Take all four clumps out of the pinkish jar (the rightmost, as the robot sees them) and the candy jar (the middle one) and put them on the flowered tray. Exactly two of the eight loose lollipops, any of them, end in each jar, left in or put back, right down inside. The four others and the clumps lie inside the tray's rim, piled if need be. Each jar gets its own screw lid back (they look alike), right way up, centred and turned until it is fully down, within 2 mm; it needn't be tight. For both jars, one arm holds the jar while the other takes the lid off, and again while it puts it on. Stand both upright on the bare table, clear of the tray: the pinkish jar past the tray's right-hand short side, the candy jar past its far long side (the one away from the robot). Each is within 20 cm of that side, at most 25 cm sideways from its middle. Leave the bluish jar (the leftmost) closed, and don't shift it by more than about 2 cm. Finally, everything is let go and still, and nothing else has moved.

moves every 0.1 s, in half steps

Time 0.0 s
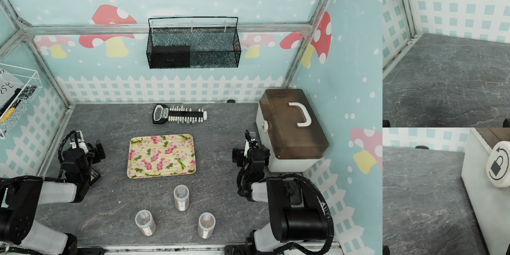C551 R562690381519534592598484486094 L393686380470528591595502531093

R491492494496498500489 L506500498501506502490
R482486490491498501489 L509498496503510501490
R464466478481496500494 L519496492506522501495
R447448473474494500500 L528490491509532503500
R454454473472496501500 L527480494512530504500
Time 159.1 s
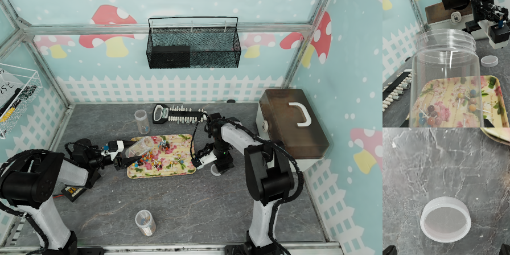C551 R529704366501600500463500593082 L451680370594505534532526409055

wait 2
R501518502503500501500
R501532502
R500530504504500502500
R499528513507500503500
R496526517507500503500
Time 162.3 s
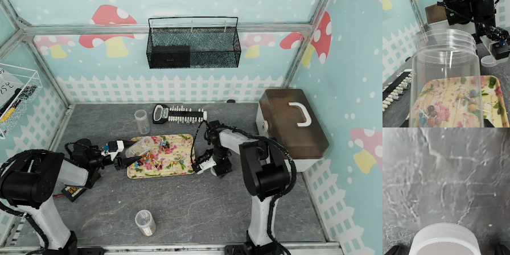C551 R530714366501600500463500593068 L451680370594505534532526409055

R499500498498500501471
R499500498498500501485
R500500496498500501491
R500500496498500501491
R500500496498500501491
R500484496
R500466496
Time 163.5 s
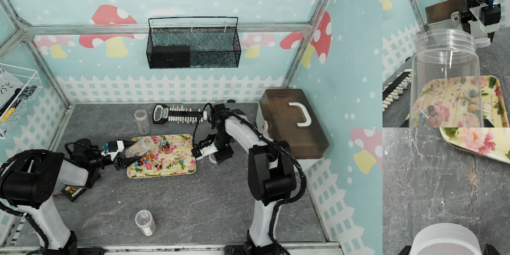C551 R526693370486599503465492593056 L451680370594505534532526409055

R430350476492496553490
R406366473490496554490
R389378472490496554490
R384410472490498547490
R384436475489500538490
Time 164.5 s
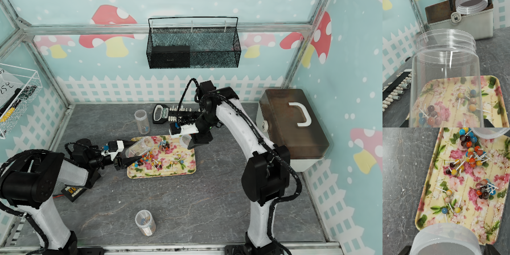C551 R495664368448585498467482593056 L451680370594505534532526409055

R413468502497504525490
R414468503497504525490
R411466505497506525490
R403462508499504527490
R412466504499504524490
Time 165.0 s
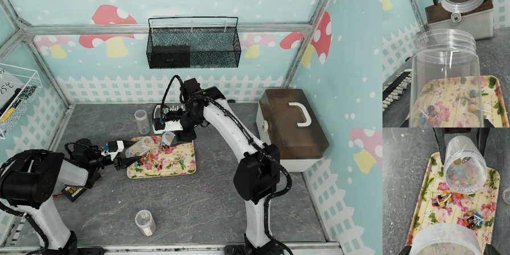C551 R480660368439579497469479593056 L451680370594505534532526409055

R427480505500504522490
R438492504499504517490
R444500505501502516490
R447508503499502513490
R456510502499502513490
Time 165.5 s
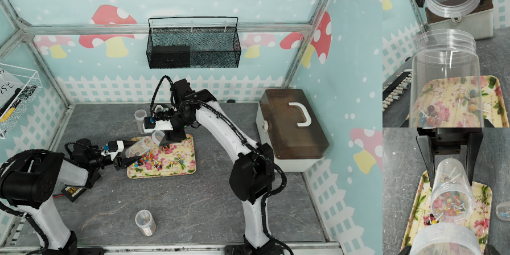C551 R471660368434575499472477593056 L451680370594505534532526409055

R463510502498502511490
R469510501498502511490
R471510500498500508490
R470512498498500508490
R470510498500500507490
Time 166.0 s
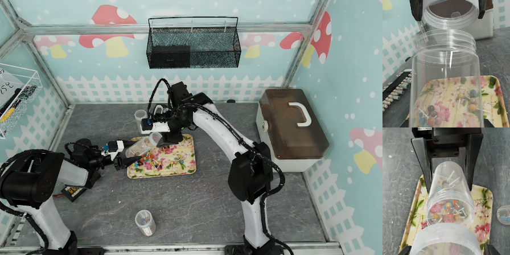C551 R469663368433575499473477594056 L451680370594505534532526409055

R475508497500500507490
R478504500500500507490
R481500500500500507490
R483500499499500506490
R484500498499500506490
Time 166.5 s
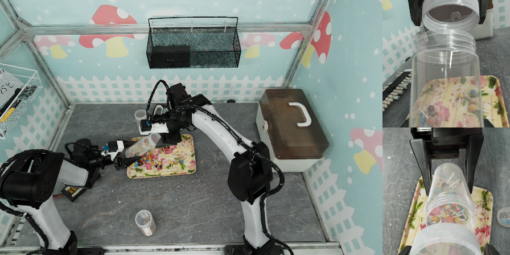C551 R468664369433574499473477593056 L451680370594505534532526409055

R484500498499500506490
R486500497499500506490
R489500498
R494498499
R497496499
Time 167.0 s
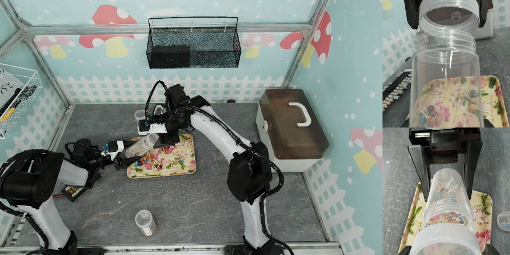C551 R466664368431573499474477594056 L451680370594505534532526409055

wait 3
R498504501
R494508502
R488514503
R482520505
R484518505
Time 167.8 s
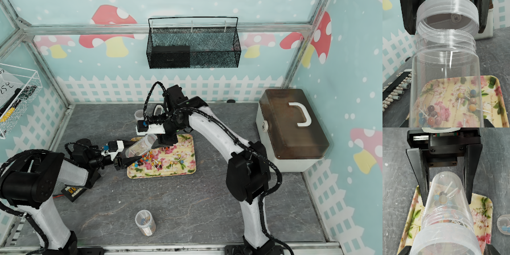C551 R464665368431572498473477594056 L451680370594505534532526409055

R487518506
R489514505
R489514505
R489516505
R487518501
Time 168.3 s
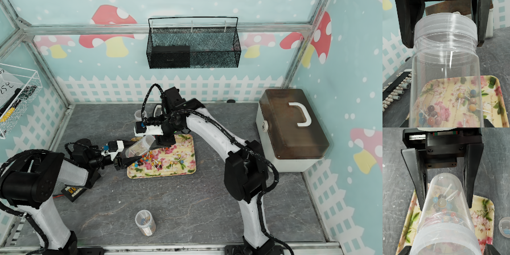C551 R462668369431572498474477594056 L451680370594505534532526409055

R484518501
R487516501
R492510503
R496508500
R496508500
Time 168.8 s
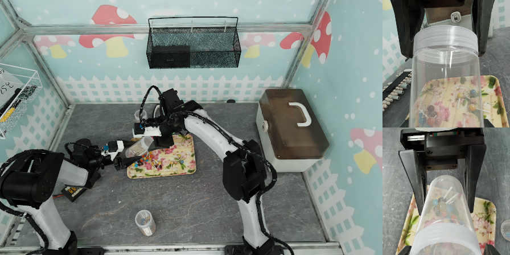C551 R460669369430572498474477594056 L451680370594505534531526409055

R496508500
R496506500
R496506500
R496506500
R497506499
R497506499
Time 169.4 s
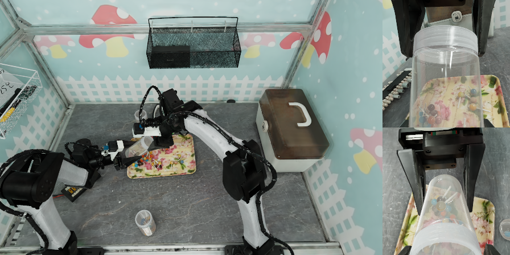C551 R460669369431572499474477594056 L450680370594505534532526409055

R497506499
R499506498
R499504498
R499504498
R499504498
R499504498
R499504498
R499504498
R499504498
hold
R499504498
hold
R499502498471526500490
R499502498444556498490
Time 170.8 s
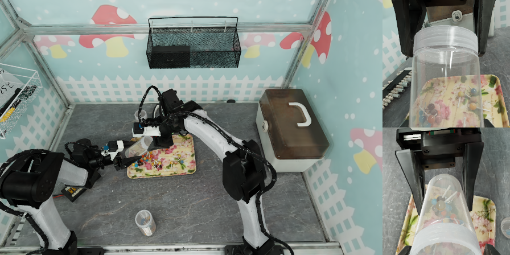C551 R460669369431572499479481596056 L450681370594506535532525409055

R499502498422580498490
R502500499411592498490 L502496499
R502500499403598498490 L502496499
R502498499401602498490 L502496499
R503498501398604497490 L502494499
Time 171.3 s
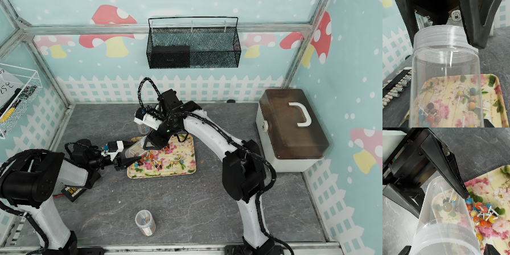C551 R460670369431573498530531590056 L450681370594506534532525409055

R503498501398606497490 L503494501
R504496502398606497490 L503494501
R505496504396608498490 L501494502
R503496505424582497490 L500492504
R504496507451554498490 L500492504
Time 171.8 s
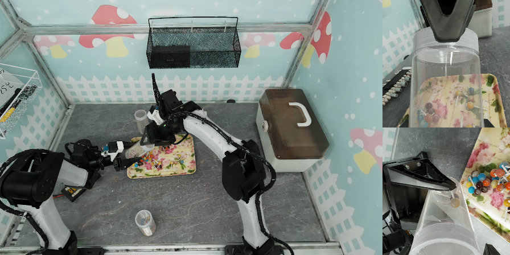C551 R460670368431573497567565535055 L450681369594506534531525408055

R504496507476530499490 L500492504
R504494507486518500490 L500492504
R504494507493512500490 L500492504
R504496507493510500490 L500492504
R504496507493510500490 L500492504
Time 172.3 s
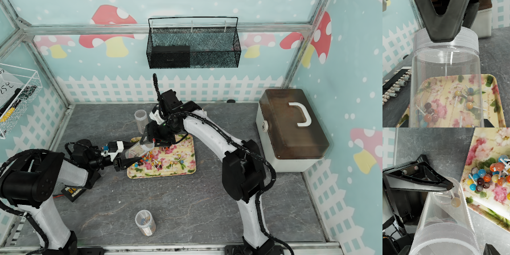C551 R460670368431573497569567527055 L450681369594506533531524408055

R504496507494510499490 L500492504
R504496507494510499490 L500492504
R504496507494510499490 L500492504
R504496507494510499490 L500492504
R504496507494510499490 L500492504
R504496507494510499490 L500492504
R504496507494510499490 L499492503506500501529
R504496507494510499490 L501492502506500501529
R504494507494508499490 L501494502504500500525
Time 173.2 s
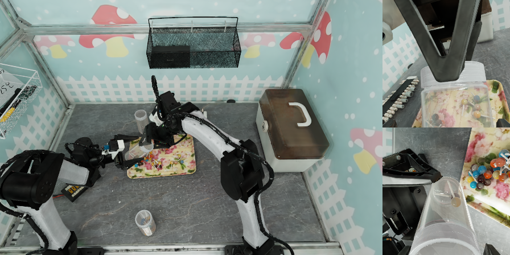C551 R459672367432573495571567521055 L453676370595502532529534411082

R510484512 L488524496486496500500
R513476513507502503490 L483546496474496500500
R509476511508500505490 L485546495474496500500
R508476509508498505490 L488542496477498501500
R507476507508498505490 L495534496478498500500
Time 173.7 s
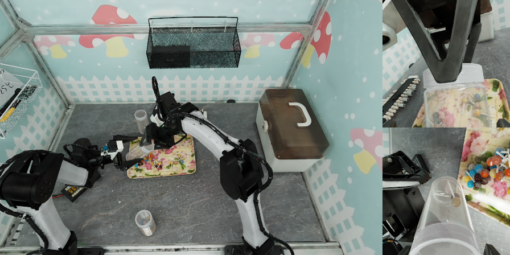C551 R459673368433574496572567519056 L451678369594503533531531410083

R515464505508498505490 L485520491486500500500
R522454500508496505490 L470510486493500500500
R546452501508496497490 L444500479
R568456501506496491490 L430492469
R578468499503496486490 L431482464507508500500
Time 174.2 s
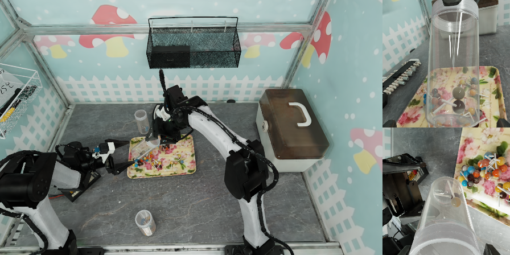C551 R467666370434575498573565520056 L440682368592506538536522409083

R587490498502496477490 L453476464510512501500
R590508496500496471490 L473478465510514501500
R594520494500494467490 L481484467510514501500
R571516492500494474490 L488486474507512500500
R573516495501494473490 L496486479509510499500
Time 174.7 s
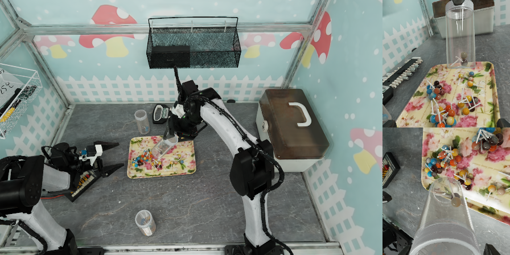C551 R483667372446584498582553520056 L433681365593506537535522409083

R579518497502494470490 L504484483510510501500
R591522501502496466490 L506484487510508501500
R575518499501496473490 L505484490510508501500
R577518498500496471490 L503482491510506501500
R580520498499496469490 L505484492510506501500
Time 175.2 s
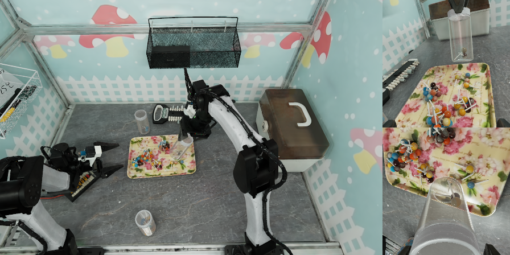C551 R497671374461592499590539521056 L433680364594505535533523408083

R593522500500496467490 L502488496508504502500
R575516499499496472490 L501492497506502501500
R578520499498496471490
R582522497498496468490
R590526499499496465490
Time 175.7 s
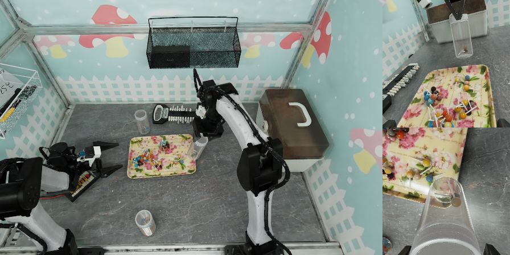C551 R512673376477597501595523522056 L434679363594504533531527409083

R573524495498496471490
R567538493495496470490
R553546490495496470490
R547550488495496470490
R541544493497498473490
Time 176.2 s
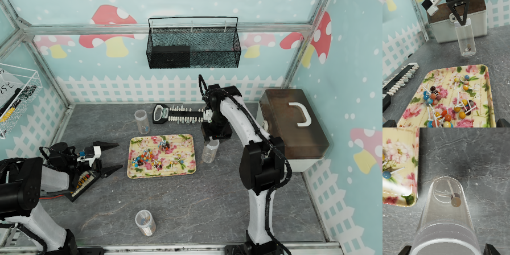C551 R523680376492600499597508522056 L434679363594504533531526409083

R529528498498498482490
R518526498500498488490
R511530495499498491490
R506534491497498492490
R507530493497498492490
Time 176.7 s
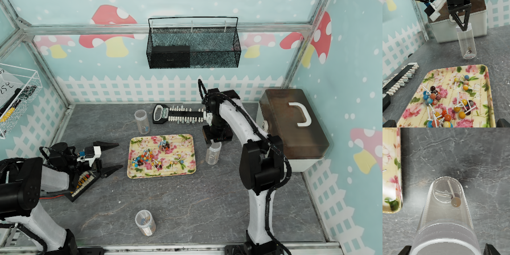C551 R525684377498600500597502522056 L434679363594504533531526409083

R506524494498498494490
R506524494
R503526491
R503522491
R503518491
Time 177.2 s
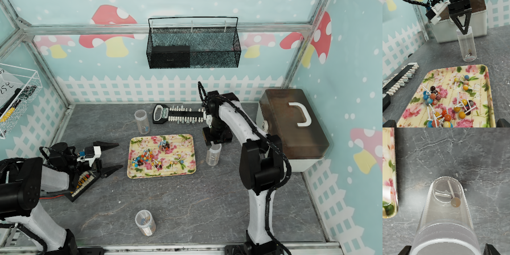C551 R525687377498600500597502522056 L434679363594504533531526409083

R503512491
R505512490
R504510488495498496490
R504510488495498496490
R502508489
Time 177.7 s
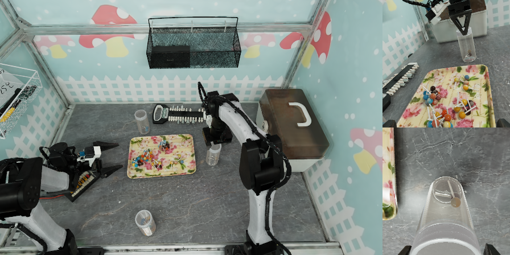C551 R525688377498600501597501523056 L433679363594504533531526409083

R503508491
R503508491
R503506491
R503508493
R503506493
R503506493
R503506493
R503506493
R503506493
R503506493
R503506493
R503506493
R503506493
R503506493
R501506494
R501506494
R501506494
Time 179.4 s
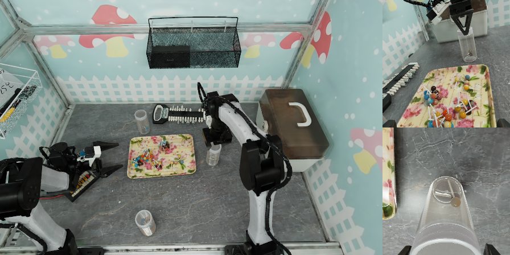C551 R525688377499600501597501523056 L433679363594504533531526409083

R501504494497502499534
R502504496497502499534
R499500503500502500522
R491490523510502505500
R490484525513502506500
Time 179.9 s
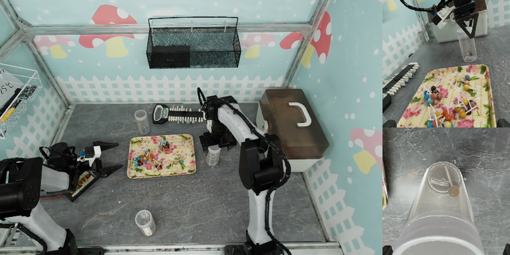C551 R527690373502600494597499524088 L433679363594504533531526409083

R490484525513500506500
R491486523510500505500
R492478517510500505500
R495474510507500503500
R498456504507500503500
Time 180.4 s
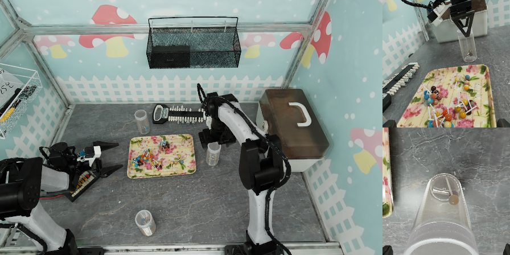C551 R526688377500600500597500523088 L433679363594504533531526409083

R499436498
R502440492
R503448486
R504472481
R504486481
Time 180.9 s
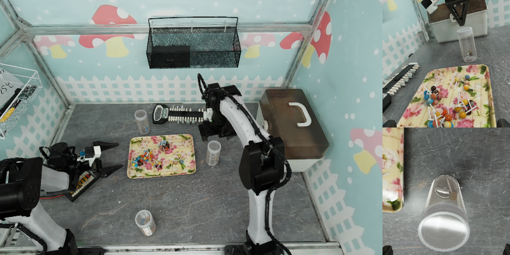C551 R525678378499600503597500523088 L433679363594504533531526409083

R502496482
R503496486
R502496489
R501496490
R502496492
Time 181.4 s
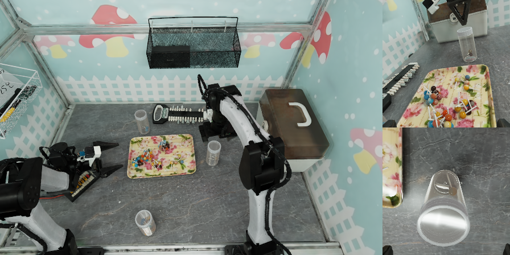C551 R526678377500600501597500523088 L433679363594504533531526409083

R501496494
R500496496
R499496498
hold
hold
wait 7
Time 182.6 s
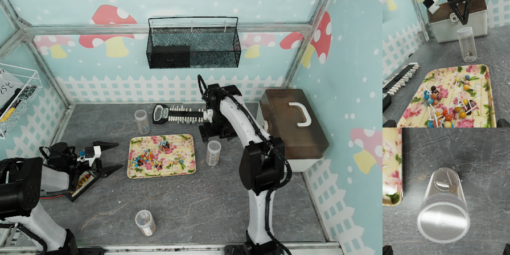C551 R526678376500600501597500523088 L433679363594504533531526409083

hold
hold
hold
hold
hold
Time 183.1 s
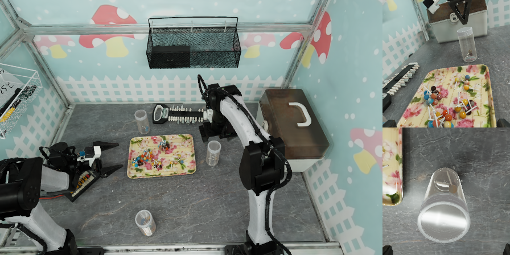C551 R526678376500600501597500523088 L433679363594504533531526409083

hold
hold
hold
hold
hold
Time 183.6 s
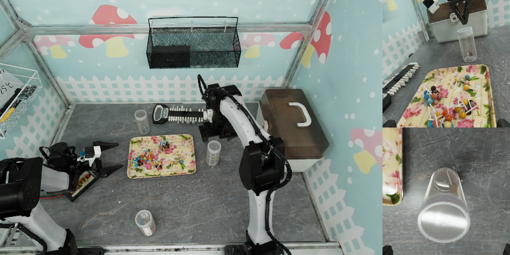C551 R526678376500600501597500523088 L433679363594504533531526409083

done
